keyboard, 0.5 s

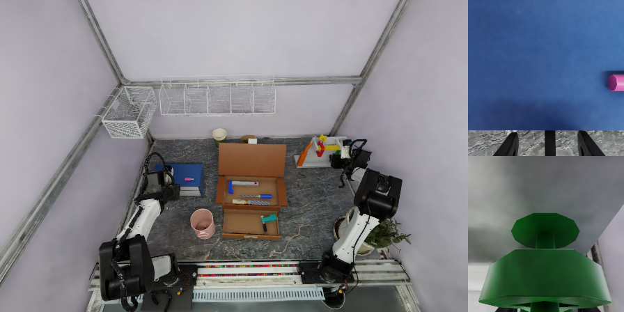R 539 803 647, -2 51 86, 100 0 2, 50. L -293 786 443, -1 78 63, 100 1 0, 50. Camera 888, -1 77 63, 100 1 0

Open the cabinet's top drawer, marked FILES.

L> d1 f1 w6 x1
